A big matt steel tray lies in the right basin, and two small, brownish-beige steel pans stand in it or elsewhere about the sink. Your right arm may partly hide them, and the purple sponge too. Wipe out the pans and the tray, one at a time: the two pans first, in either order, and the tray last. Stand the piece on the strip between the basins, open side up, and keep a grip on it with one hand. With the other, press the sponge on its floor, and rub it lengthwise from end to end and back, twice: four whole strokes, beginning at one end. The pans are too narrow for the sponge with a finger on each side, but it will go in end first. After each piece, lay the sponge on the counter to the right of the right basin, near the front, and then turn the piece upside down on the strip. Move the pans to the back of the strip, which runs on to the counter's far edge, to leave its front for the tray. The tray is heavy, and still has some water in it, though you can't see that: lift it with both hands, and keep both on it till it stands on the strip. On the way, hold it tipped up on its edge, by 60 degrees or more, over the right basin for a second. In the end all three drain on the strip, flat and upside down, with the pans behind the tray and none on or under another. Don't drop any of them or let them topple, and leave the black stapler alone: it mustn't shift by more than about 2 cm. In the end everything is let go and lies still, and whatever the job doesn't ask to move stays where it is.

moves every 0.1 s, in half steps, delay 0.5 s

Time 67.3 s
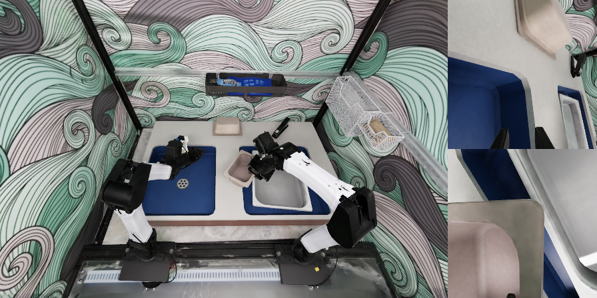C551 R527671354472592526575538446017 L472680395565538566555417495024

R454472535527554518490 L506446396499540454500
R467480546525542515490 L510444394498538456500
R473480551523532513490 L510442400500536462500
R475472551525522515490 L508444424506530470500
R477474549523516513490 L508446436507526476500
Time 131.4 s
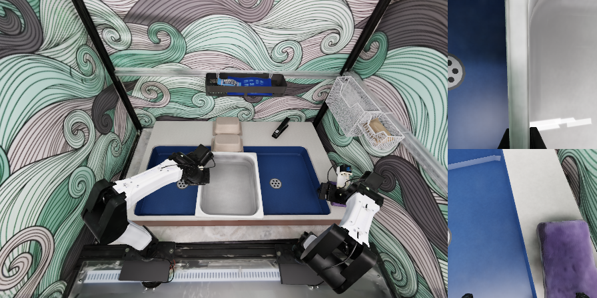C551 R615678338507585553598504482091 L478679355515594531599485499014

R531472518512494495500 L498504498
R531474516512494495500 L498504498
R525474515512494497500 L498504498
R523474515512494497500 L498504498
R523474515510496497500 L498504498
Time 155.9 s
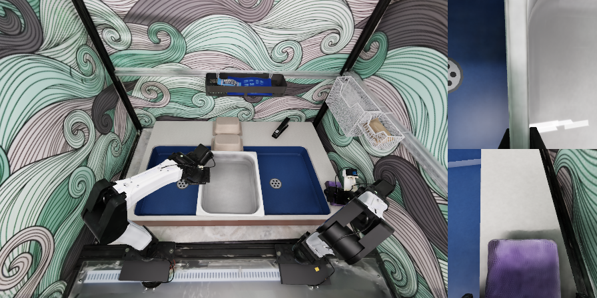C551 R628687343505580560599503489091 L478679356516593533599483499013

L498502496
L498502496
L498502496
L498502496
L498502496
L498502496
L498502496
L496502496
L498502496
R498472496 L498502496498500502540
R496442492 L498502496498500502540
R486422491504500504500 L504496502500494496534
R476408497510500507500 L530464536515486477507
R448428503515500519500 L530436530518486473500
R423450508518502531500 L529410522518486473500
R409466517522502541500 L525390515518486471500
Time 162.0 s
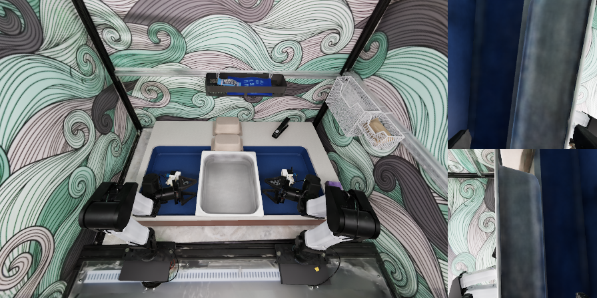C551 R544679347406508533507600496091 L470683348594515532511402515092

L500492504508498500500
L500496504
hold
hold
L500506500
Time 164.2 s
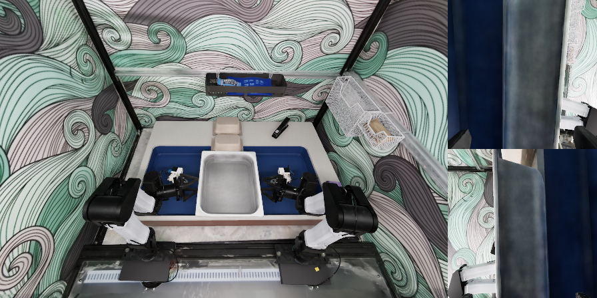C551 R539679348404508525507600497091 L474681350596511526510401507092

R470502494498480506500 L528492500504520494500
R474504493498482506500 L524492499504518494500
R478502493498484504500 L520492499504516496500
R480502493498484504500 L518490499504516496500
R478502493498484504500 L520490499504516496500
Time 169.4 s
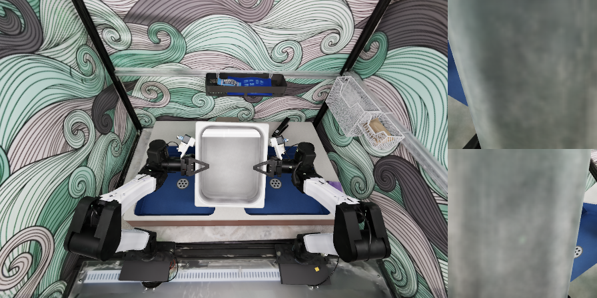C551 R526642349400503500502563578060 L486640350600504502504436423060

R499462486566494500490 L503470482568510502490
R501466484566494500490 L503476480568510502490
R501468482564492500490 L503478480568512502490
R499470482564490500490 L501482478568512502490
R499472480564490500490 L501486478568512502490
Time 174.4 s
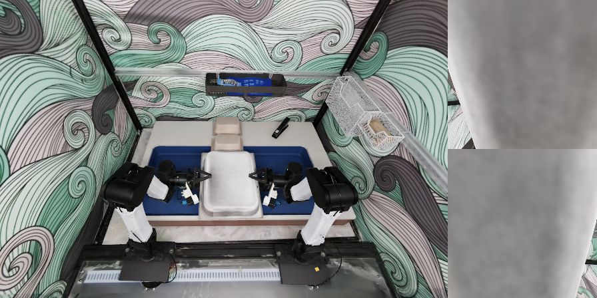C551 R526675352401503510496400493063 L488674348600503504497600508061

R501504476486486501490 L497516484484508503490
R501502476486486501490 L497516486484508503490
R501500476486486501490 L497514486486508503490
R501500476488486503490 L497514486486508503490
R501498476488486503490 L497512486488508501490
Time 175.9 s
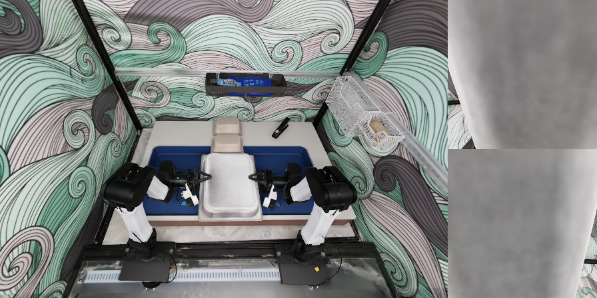C551 R526677351400504509496400496064 L487675347600504503496600504062

R501494482490488501490 L499508490488506501490
R501492482490488501490 L499508490488506501490
R501492482490488501490 L499508490490506501490
R501492482490488503490 L499508490488506501490
R501494482490488503490 L499508490488506501490
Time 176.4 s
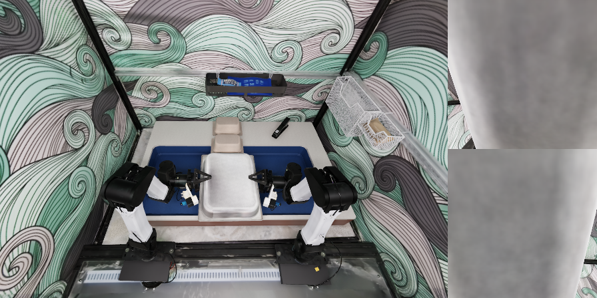C551 R526677351400504509496400496064 L487675347600504503496600504062

R501494482490488503490 L499508490488506501490
R501494482490488503490 L499508490488506501490
R501492482490488501490 L499508490488506501490
R501492482492488502490 L499508490490506501490
R501492482492488502490 L499506490490506501490
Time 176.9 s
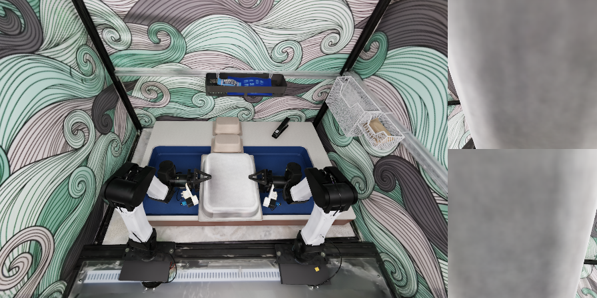C551 R526677351400504509496400496064 L487675347600504503496600504062

R501492482490488503490 L499508490488506501490
R501492482490488503490 L499508490488506501490
R501494482490488503490 L499508490488506501490
R501492482490488503490 L499508490488506501490
R501492482490488501490 L499508490488506501490
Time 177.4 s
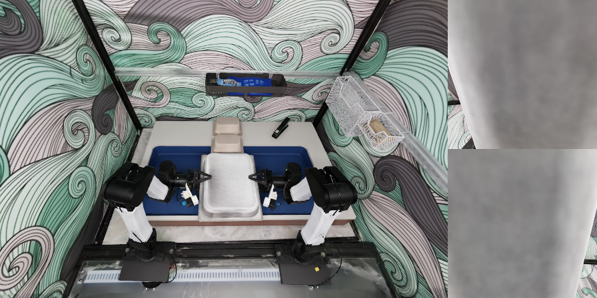C551 R526677351400504508496400496064 L487675347600504503496600504062

R501492482492488502490 L499506490490506501490
R501492482492488502490 L499506490490506501490
R501492482490488503490 L499508490488506501490
R501492482490488503490 L499508490488506501490
R501492482490488503490 L499508490488506501490
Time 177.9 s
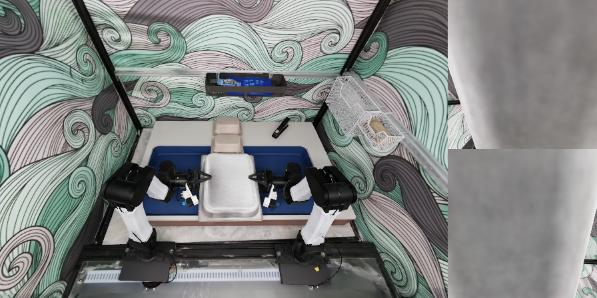C551 R526677351400504508496400497064 L487676347600504503496600504062

R501504482490488503490 L499520490488506501490
R501516482490488503490 L499530490488506501490
R501522482490488501490 L499536490490506501490
R501520480492488502490 L499536488490506501490
R501516480496488502490 L497530488496506502490
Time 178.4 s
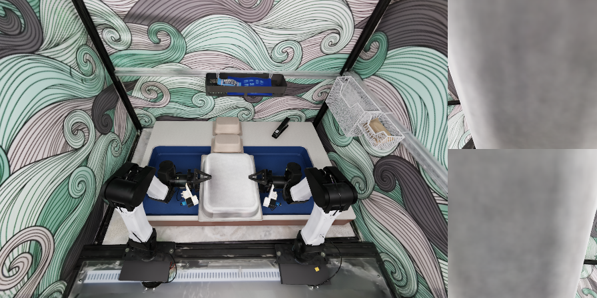C551 R526677351400504508496400496064 L487675347600504503496600504062

R501516480498488504490 L497532488498506502490
R501512480502488504490 L499526488
R501510480502490502490 L499526488
R503510480500492500529 L499524488502506502532
R503512480500492500529 L499524488502506502532
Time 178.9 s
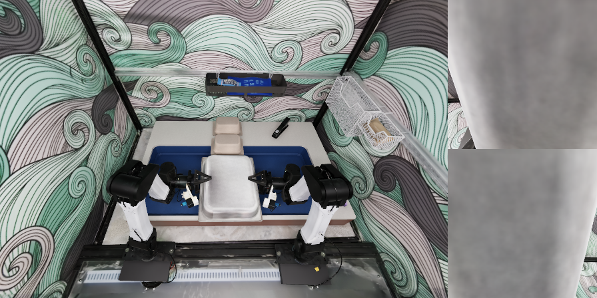C551 R526681351400504508496400502064 L487679347600504503496600498062

R503512484500494500526 L499522488498504502527
R501506512498506500500 L500516508494492504500
R501506524496514498500 L499512518490486503500
R500502528496516498500 L501510520490486503500
R500496528498516498500 L501508520490486503500
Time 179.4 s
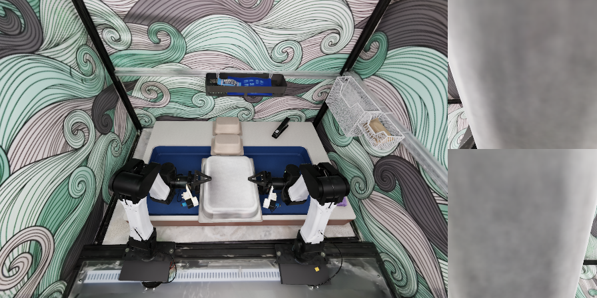C551 R526681347400502500498400499090 L487681344600503496497600503091

R519498521498524496500 L481504515492478504500
R537498514498530496500 L463502508494472506500
R554498505498534496500 L448498501496468506500
R558494503502534496500 L446486501504468506500
R556496501502534496500 L446486501506468506500
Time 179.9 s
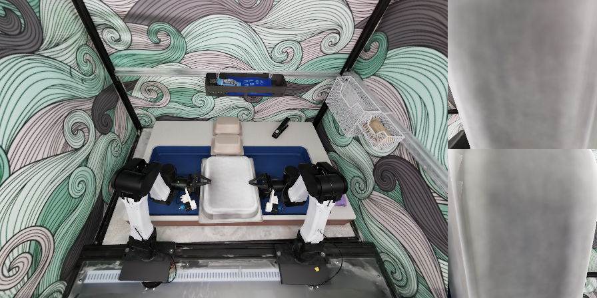C551 R526682346400502498498400500091 L487682344600504496496600502092

R554498499504534494500 L446492499506470506500
R550496497504532494500 L450492499506472506500
R546494499504528494500 L456490500506476506500
R534496500502520496500 L468490500506482506500
R522478501500512496500 L480470499504488504500
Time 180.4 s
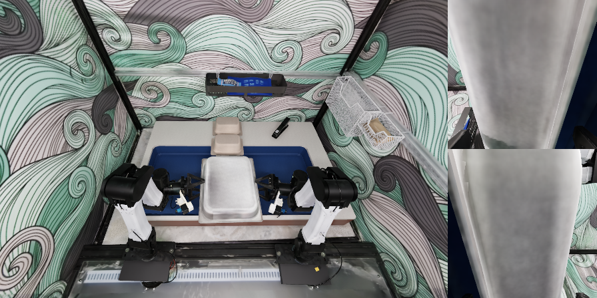C551 R536682347402504518497400503091 L478683344598508516493600495092

R512460499500508498500 L490454499502494504500
R506464498 L494460498
R504484502 L498478500
R504504504490502501500 L498500504494498500500
R504504506492502500500 L500498506
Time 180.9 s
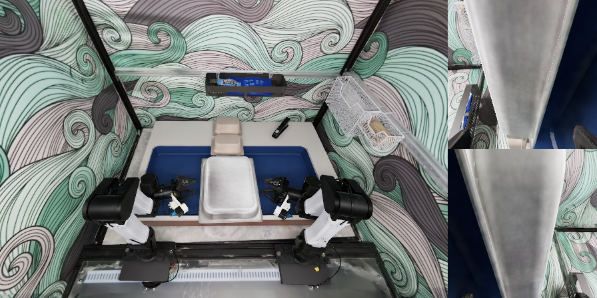C551 R544680347406505534495400503091 L469681344594511532490599495092

R504500506 L500492506
R504496508 L500490506
R502496506 L500490506
R502498504 L500490504
L500490504
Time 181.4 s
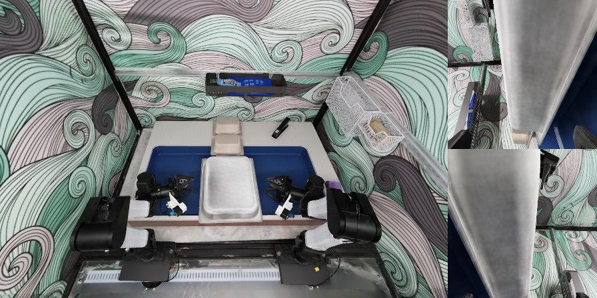C551 R545676346407506535495400503091 L469677343593512534489599494092

L500490504
L500492504
L500494502
hold
hold
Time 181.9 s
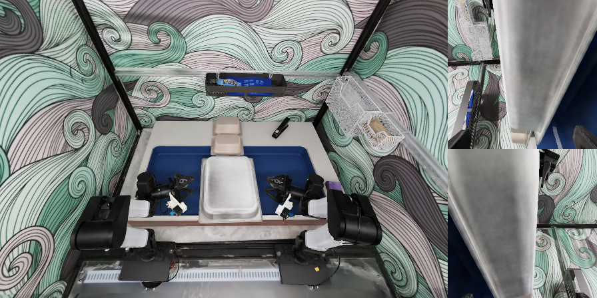C551 R545676346407507536494400504091 L469677343593512534490599494092

hold
hold
hold
hold
hold
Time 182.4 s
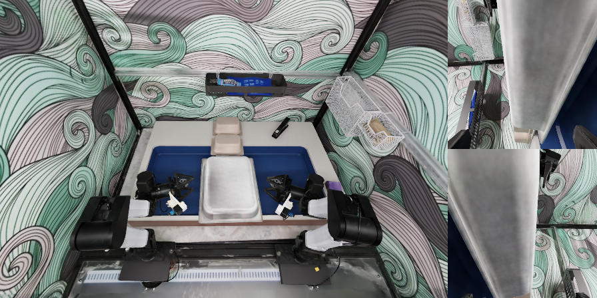C551 R545676346407507536494400503091 L469676343593511534490599496092

hold
hold
hold
hold
hold
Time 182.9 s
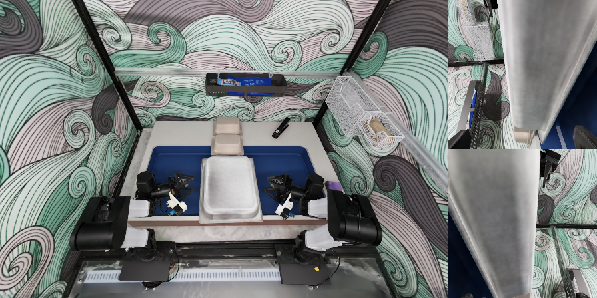C551 R545676346407507536494400503091 L469676343593511534490599496092

hold
hold
hold
hold
hold
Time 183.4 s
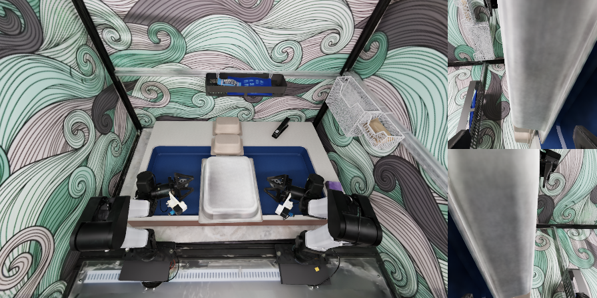C551 R545676346407507536494400503091 L469676343593511534490599496092

done
